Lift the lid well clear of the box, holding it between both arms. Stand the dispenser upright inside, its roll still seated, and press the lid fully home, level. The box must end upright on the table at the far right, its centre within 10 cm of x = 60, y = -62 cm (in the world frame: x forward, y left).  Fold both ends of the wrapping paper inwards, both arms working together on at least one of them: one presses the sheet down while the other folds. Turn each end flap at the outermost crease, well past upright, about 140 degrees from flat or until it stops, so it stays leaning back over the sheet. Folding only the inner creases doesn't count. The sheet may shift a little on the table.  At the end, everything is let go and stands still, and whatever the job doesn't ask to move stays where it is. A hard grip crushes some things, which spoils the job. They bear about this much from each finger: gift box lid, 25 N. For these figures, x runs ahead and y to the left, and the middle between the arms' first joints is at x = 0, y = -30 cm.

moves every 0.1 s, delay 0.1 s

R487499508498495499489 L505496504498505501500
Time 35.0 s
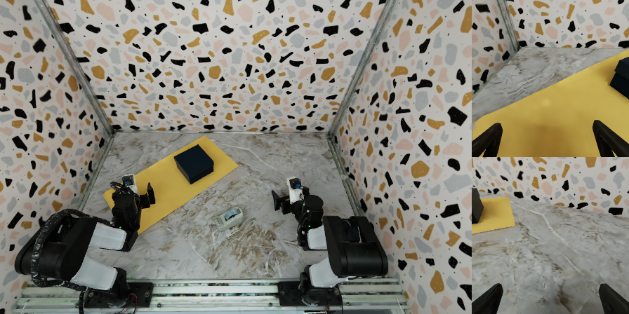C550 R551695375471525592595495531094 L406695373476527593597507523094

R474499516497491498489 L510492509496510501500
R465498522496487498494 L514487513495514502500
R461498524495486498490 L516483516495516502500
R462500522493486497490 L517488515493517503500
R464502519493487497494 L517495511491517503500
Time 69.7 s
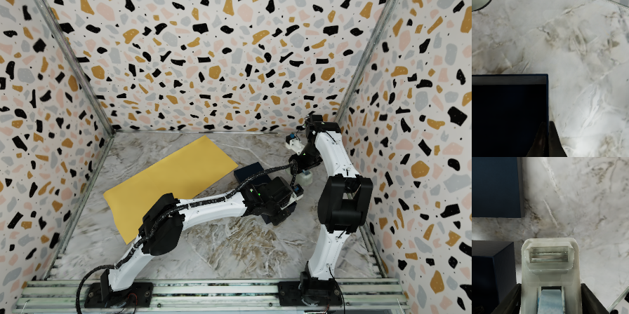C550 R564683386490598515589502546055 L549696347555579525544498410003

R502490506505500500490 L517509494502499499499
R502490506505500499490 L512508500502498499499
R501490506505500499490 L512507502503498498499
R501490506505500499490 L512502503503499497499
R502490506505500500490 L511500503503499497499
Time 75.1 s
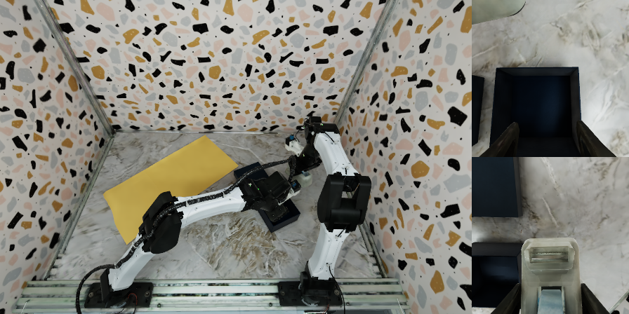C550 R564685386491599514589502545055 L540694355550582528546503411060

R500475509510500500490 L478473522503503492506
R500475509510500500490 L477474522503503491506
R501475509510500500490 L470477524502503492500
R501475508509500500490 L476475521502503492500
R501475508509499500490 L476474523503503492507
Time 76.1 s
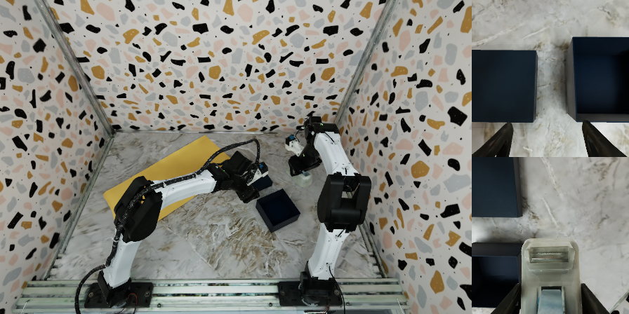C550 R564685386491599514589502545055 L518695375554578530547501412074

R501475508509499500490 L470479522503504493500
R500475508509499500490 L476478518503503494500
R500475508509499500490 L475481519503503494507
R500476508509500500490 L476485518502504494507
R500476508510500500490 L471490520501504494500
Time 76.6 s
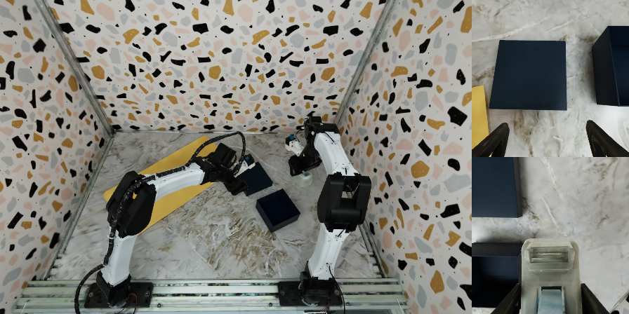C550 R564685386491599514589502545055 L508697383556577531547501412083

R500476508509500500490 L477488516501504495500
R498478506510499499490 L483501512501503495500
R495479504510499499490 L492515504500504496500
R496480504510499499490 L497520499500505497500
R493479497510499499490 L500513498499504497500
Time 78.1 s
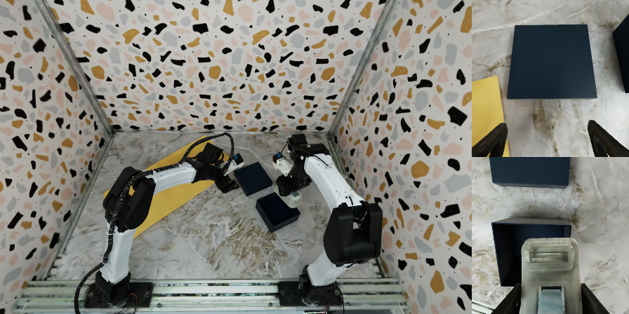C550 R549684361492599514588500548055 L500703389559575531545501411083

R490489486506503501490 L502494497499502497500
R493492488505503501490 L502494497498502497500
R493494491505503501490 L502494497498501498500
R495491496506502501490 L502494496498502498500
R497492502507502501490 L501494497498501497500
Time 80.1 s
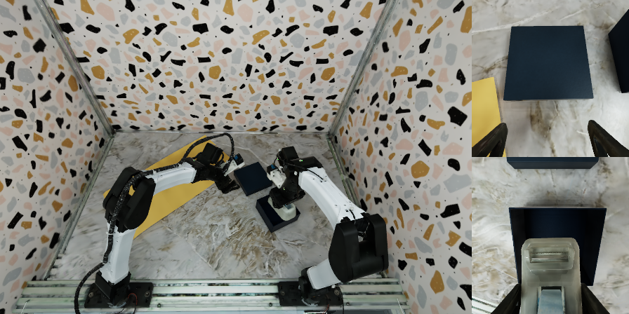C550 R544689354492599513589501545055 L501703388560574530544500410083

R499491506505500501490 L501492501
R499491506505500501490 L501492501
R499491506505500501490 L501492501
R499491506505500501490 L501492501
R499491505505500501490 L501492501
R500492504504500501490 L501492501
R500493503503500500490 L501492501
R500495502 L501493501
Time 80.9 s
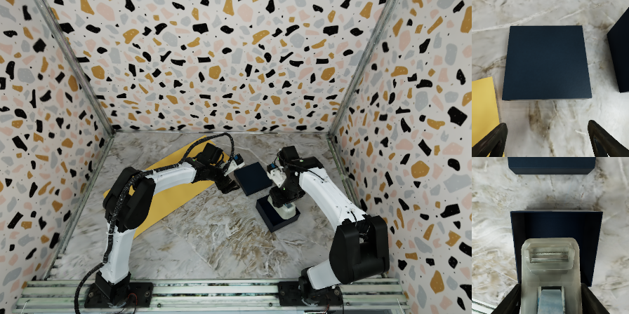C550 R544688355492598516589501545055 L501703388560574529544499410083

R500496502 L501493502
R500496502 L501492502
R500496502 L501493502
R500496502 L501493501
R500496502 L501494501
R500496502 L501494501
R499496502 L501494501
R499499506501501501490 L500494501
R499502509500502501490 L500494501
R500504511 L500494501
R499506510 L500494501
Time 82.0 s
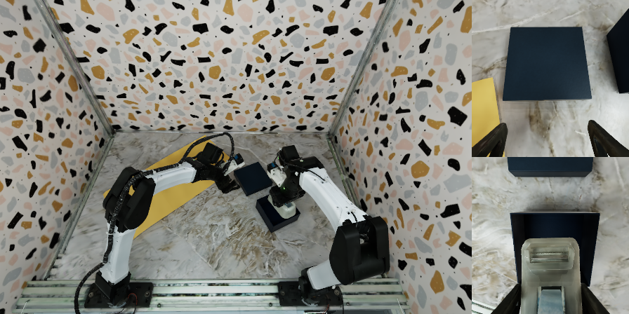C550 R544687356492598517589500545055 L501703388561574529544499410083

R499509508 L500494501
R499511507 L500494501
R499513507498502501490 L501494501
R499515507498502501490 L501494501
R500515505497501501490 L500495501
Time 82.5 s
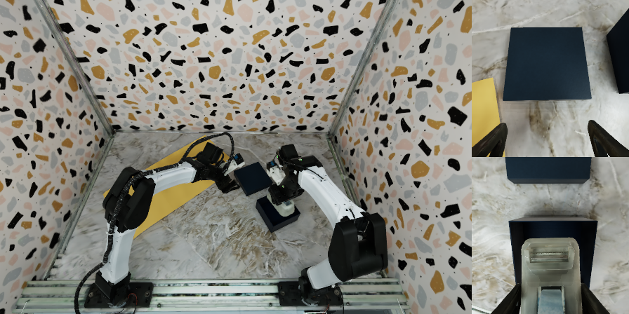C550 R543689358491598518590500544055 L501702388561574529544499410083

R500513503497501501490 L500496501
R501512500497501501490 L500497501
R501511499497501501490 L500497501
R501511499496501501490 L500497501
R501512498496501501490 L500497501
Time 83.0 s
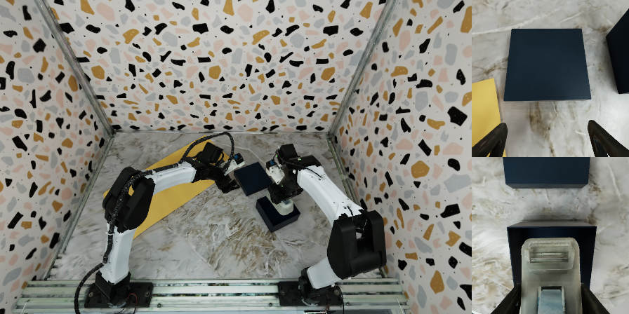C550 R543689360491598519590499544055 L501702388561574529544499410083

R501512498496501501490 L501497500
R501512498496501501490 L501497501
R501512498496501501490 L500497501
R501512497496501501490 L500498501
R501511497496501500490
R500507497
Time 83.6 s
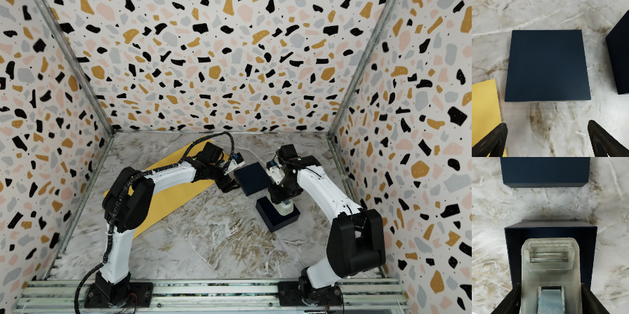C550 R544691359491598517590500543055 L501701388561574529544499410083

R499504498
R499503498
R499503498
R499503498
R499503498
R499503498
R499503498
R500502499
R500502499
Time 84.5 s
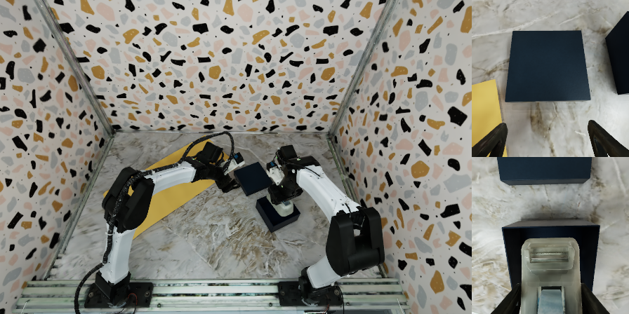C550 R544692359491598517591501543055 L501701388561573530544499410083

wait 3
R499503499
R499506499499499500490
R498509499
R499509500
R498508501
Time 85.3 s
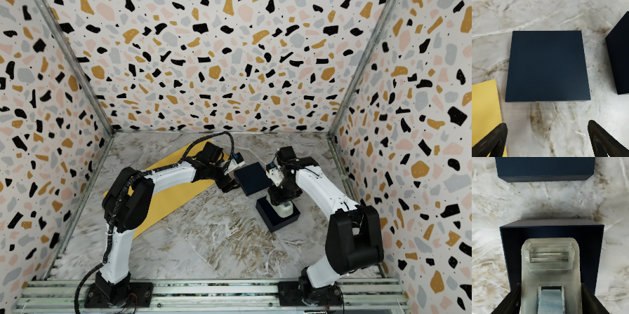C550 R544694359492599515590501543055 L501701388561573530544499410083

R498507503
R497507503501499501490
R497508503
R498509502502499501490
R498507502
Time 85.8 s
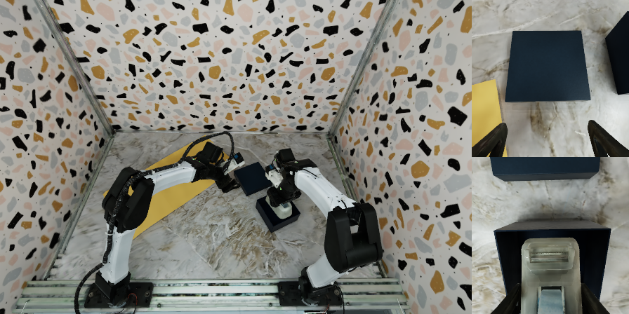C550 R543697359491598515590502543055 L501701388561573530544499410083

R499504502505499502490
R499500504507499503490
R499500504508498503490
R499498504509498503490
R499496505510498503490
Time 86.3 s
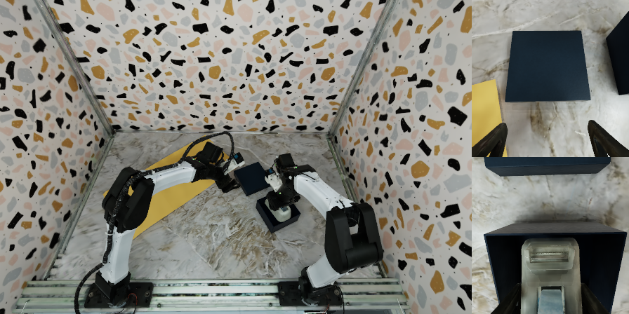C550 R543701358490598516590502543055 L501701388561573530544499410083

R500497505510498503490
R500498505509498503490
R500498506509499503490
R500499506509499503490
R500499507509499503490
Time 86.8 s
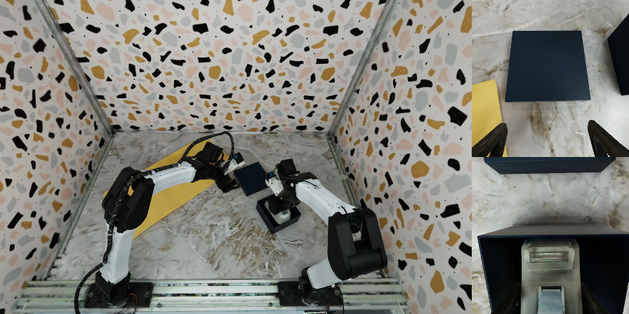C550 R543705357487597522590502544055 L501701388561573530544499410083

R500498508509499503490
R499497508508499502490
R499498509508499502490
R499498508507498502490
R499496508507498502490
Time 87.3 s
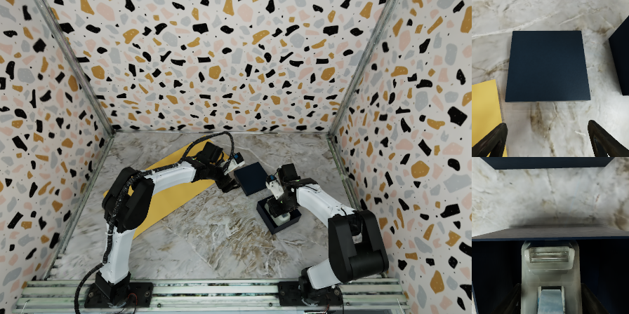C550 R543708357486596524590502544055 L501701388561573530544499410083

R499497508506499501490
R499498508505499501490
R499500507504499501490
R499502506503499501490
R500505505
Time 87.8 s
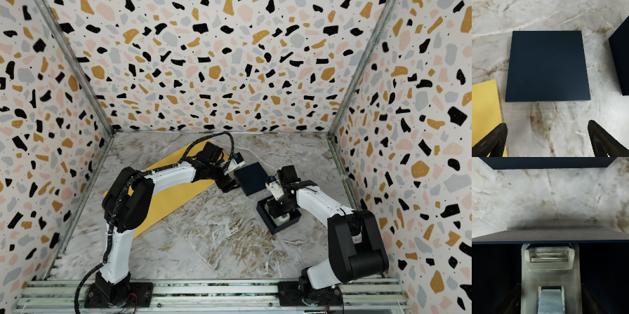C550 R543709357485596526590502544055 L501701388561573530544499410083

R500504505
R500505505
R499505506
R499506507
R500508506
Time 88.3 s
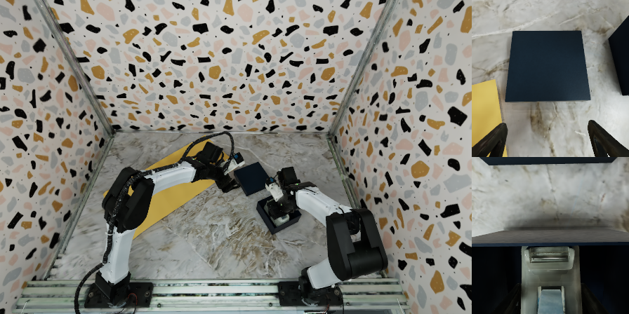C550 R543711358485595526590502544055 L501701388561573530544499410083

R500510504
R500512502
R500500500
R500500500500500500490
hold
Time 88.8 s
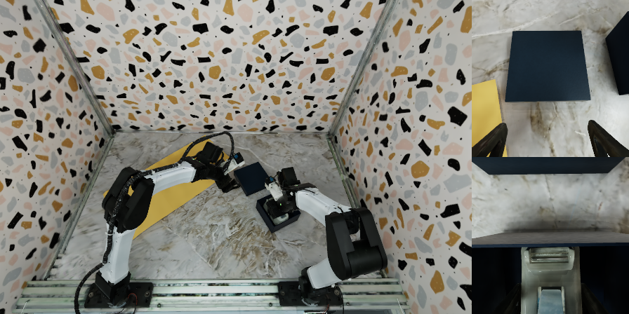C550 R543711359484595529590502544055 L501701388561573530544499410083

hold
R504503498499501498514
R508505497498502496500
R508505496498502496512
R508504496498502497500
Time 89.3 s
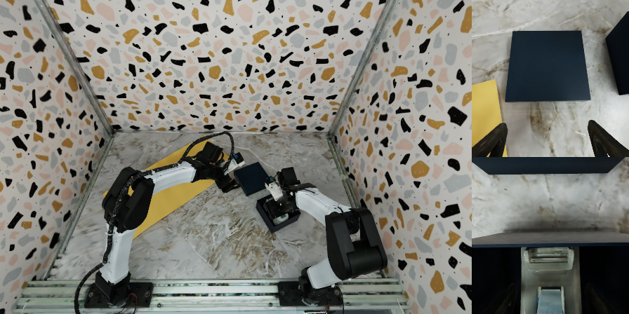C550 R543711359485595529590501544067 L501701388561573530544499410083

R506485497499501497500
R506466498500501498500
R505451499
R505446498
R507464498498498499500
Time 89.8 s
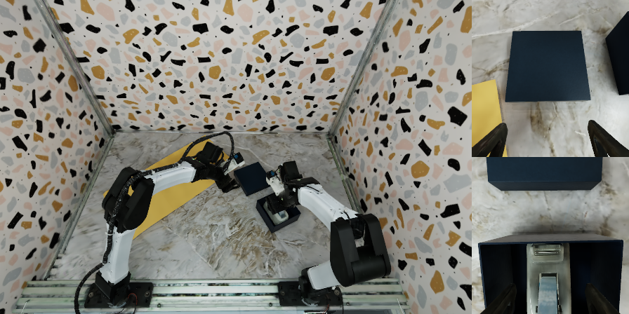C550 R543698362484593533590500544067 L501701388561573530544499410083

R508482498495496499500
R506496511498491502488
R502502525503486505488
R499504525505487506493
R497502533509484508489
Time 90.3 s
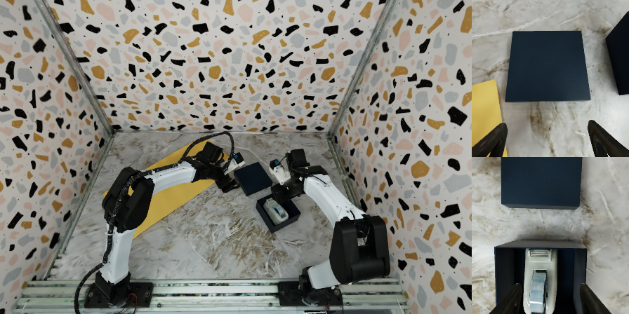C550 R545694368479592532587503549057 L501701388561573530544499410083

R494500539512481510489
R494500548514478512483
R494501550515477512489
R491500549516475513483
R490498547516475514489
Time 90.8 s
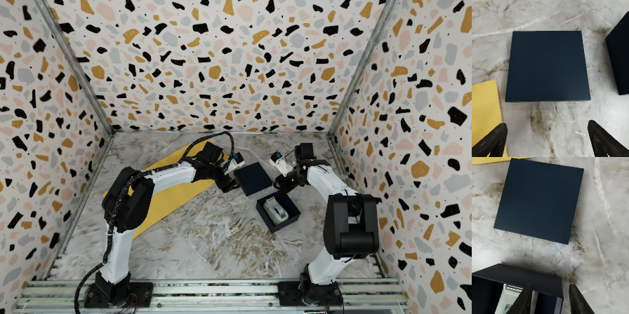C550 R545697384459584537574507567031 L501701388561573530544499410083

R489498546516475515483
R489498544516475515489
R489499540515475515487
R489499533513477514492
R490499524511481512500
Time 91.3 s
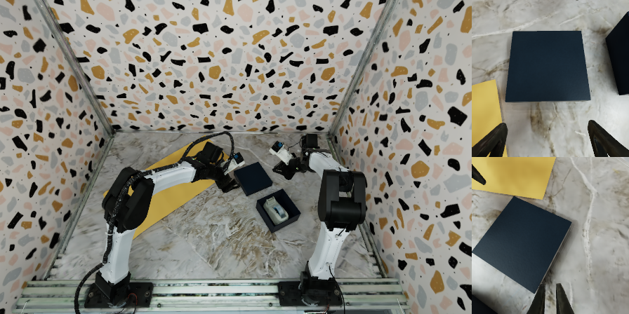C550 R543698403437568537553504585005 L501701388561573530544499410083

R492506511507486510495
R493511503503490507500
R495515500501493506500
R497514501501495504500
R498512502501496504500
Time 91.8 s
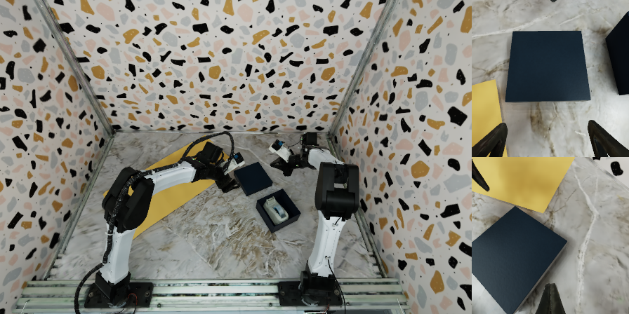C550 R541700406428561533543502590000 L501701388561573530544499410083

R499511503501497503500
R500512503501497503500
R500513503501497503500
R500511502501497503500
R500508501500498503500
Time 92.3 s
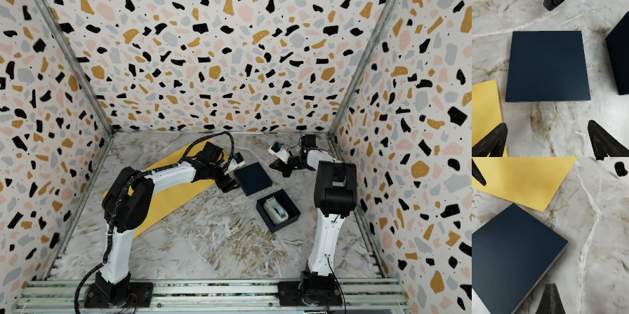C550 R541704407427560532541501591000 L501701388561573530544499410083

R500505501500498503500
R500503500
R500504500
R501505499
R501505499
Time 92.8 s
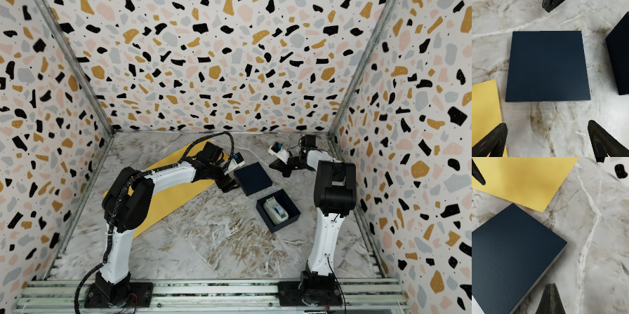C550 R541703408426559533540500592000 L501701388561573530544499410083

R501505499
R501506499
R500506498
R500506498
R500506498
R500506498
R500506498
R500505498
R501503499
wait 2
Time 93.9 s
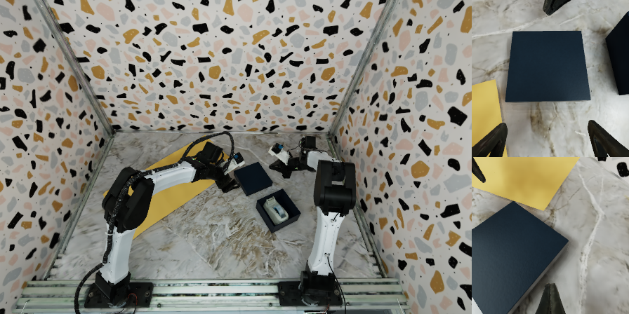C550 R541705408425558532540501592000 L501701388561573530544499410083

hold
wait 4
R501510499 L501511500
R502519499499501500500 L502522501
R502518499 L501522500
R501519498 L500533499
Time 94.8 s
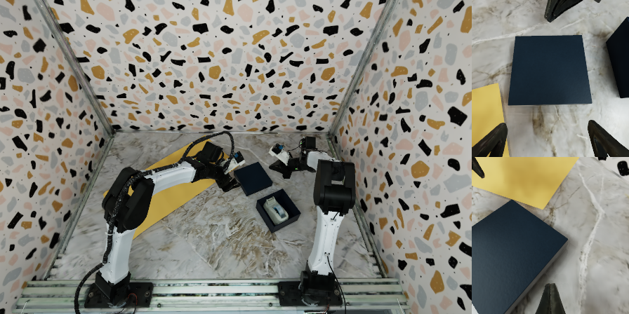C550 R541708408424557531540502592000 L502700390563571532544501410083

R501517498 L499540497497500502500
R500517498 L499544497496500503500
R500515497 L498542495495500503500
R498513496500501499500 L500537497496500503500
R497510495 L501533497496500503500
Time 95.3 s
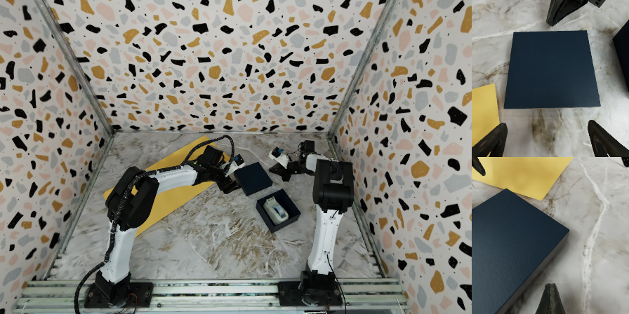C550 R541712408424557532540502592000 L503705390563571532544502410083

R496509495 L502532498496500503500
R496506496 L500532498496500503500
R494504497 L503528499496500503500
R493503496 L506523500497500502500
R491504495 L508521501497500502500
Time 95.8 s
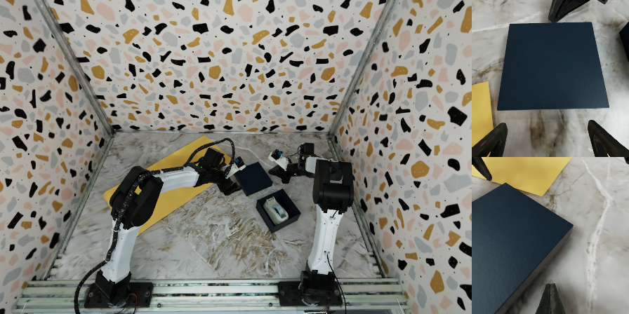C550 R541714407425557532540501592000 L503710391563571532544501410083

R492502495 L507519500497499502500
R494500497 L505519498497499502500
R497498499 L502519497496499502500
R498498499 L501519498496499502500
R498498498 L500520498497499503500
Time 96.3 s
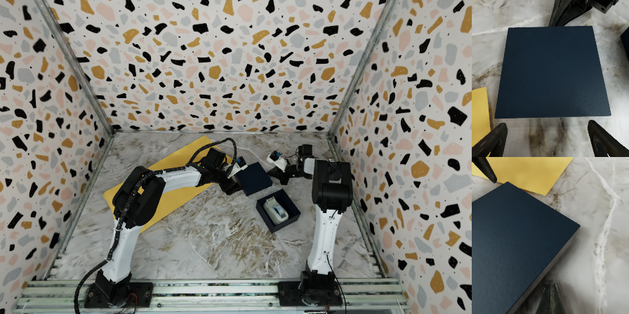C550 R540715406424557532540502592000 L505709392563571532544501410083

R498498498 L500520498497500503500
R498498498 L500520498497500503500
R498498498 L501520497496500502500
R498498498 L501520497496500502500
R498497499 L500520497496500502500
R498496500 L501520497497500502500
R499496500 L501520497496500502500
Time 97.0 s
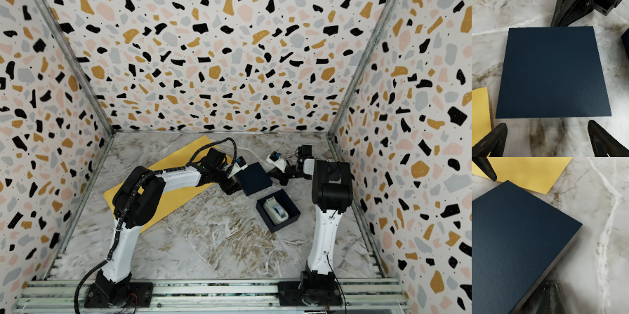C550 R539716406425558532540502591000 L505709392563571532545501410083

R500497500 L500520497496500502500
R502497501 L500520497496500503500
R502497501 L500520497496500503500
R502496501 L500520497496500503500
R502496501 L500521496496500503500
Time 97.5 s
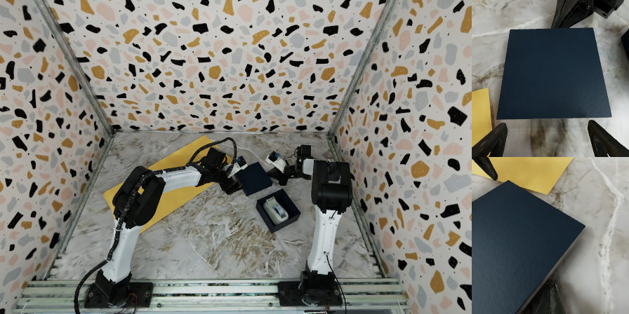C550 R539716405425558532540502591000 L505709392563570533545502410083

R502497501 L500522496496500503500
R502497501 L499520496496500503500
R502496501 L499515496497500502500
R502496501 L500513496497500502500
R502496501 L500513496497500502500
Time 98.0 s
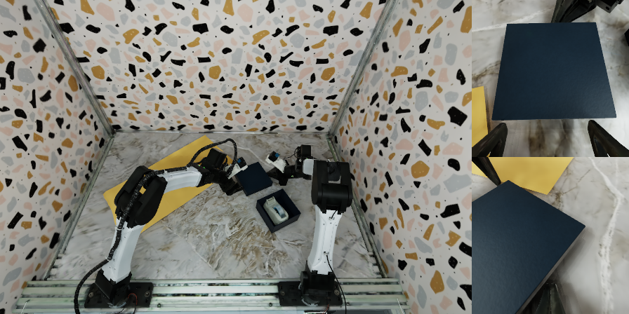C550 R539716406425558532540502591000 L505711392562571532545501410083

R502496501 L500513496497500502500
R502497501 L500513497497500502500
R501497501 L500513497497500502500
R501497500 L499512497498500502500
R501497500 L499509497
R501497500 L500508497
R501497501 L500509497
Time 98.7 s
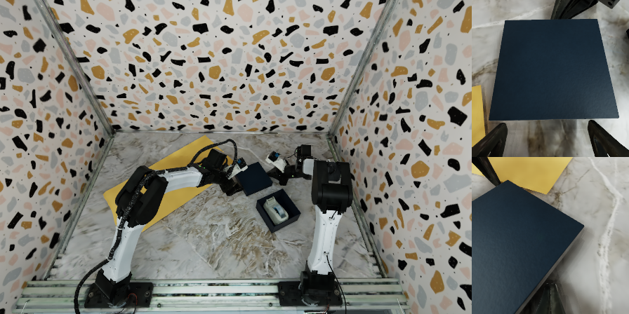C550 R539715406425558532541502591000 L505712392562572531544501410083

R501498501 L499508497
R501498501 L499508497
R500497501 L497510494
R500497501 L495510492
R500497501 L493511490
R500497501 L493510490
R499497501 L498505495
R499497502 L503500500
R499497502 L506499502
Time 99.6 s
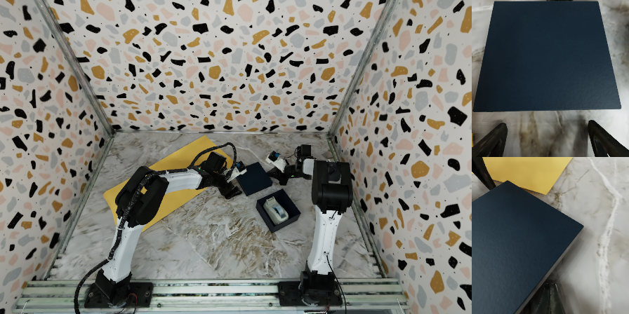C550 R539715406426558532541502591000 L504716390561574530544499410083

R499497501 L507498502
R499497502 L506499502
R499497502 L503503501
R499497502 L500506500
R499498502 L500506500
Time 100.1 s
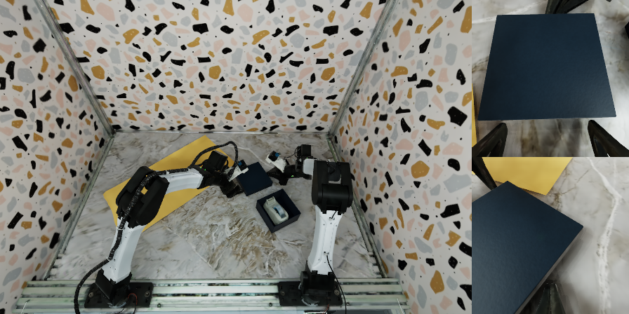C550 R539715406426558532541502591000 L506714390562572531544501410083

R499498502 L500506500
R499498502 L500506500
R499498502 L500506500
R499498502 L500506500
R499498502 L500506500
R500498502 L500505499
R500498502 L500503499
R500498502
R500498502
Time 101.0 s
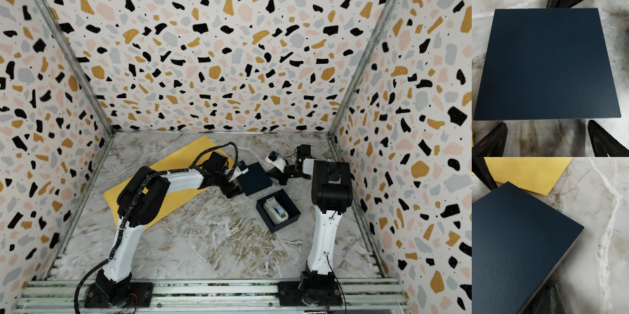C550 R539715406425558532541502591000 L505715390561573530545500410083

R500498502
R500498502
R500498502
R500498502
R500498501
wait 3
R494500496499498502500 L504496502501501498500
R489500492498497503500 L509492504503502496500
R484501488496496505500 L513487505504502495500
R481501485495495506500 L517483506505503494500
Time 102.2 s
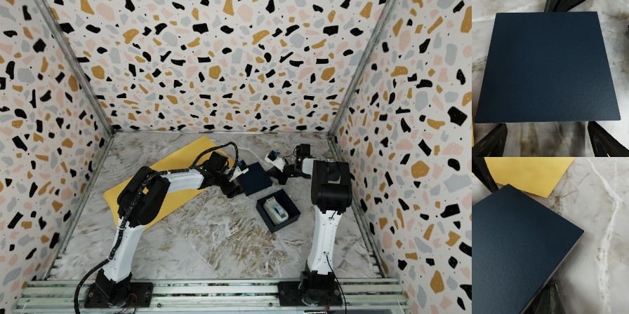C550 R538715406425558532540501592000 L506715391562572531545501410083

R479501483494495507500 L519481506506504493500
R476501480494494508500 L521479506507504492500
R477493480495494507500 L520469506508504492500
R478485481496493507500 L520459506509504491500
R479480481496494507500 L518456505508504492500
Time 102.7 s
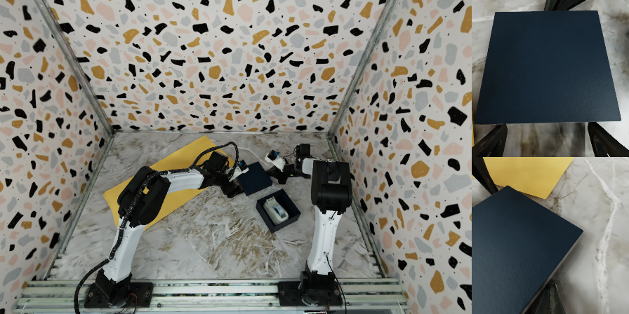C550 R538713406425558533541500591000 L506715391561572531545501411083

R480480480494494506500 L517453503506504493500
R481478481493494506500 L515445502506504493500
R483476481492495506500 L514438501506503493500
R484470482492495506500 L513428501506503493500
R485465482493495506500 L513419501507503493500
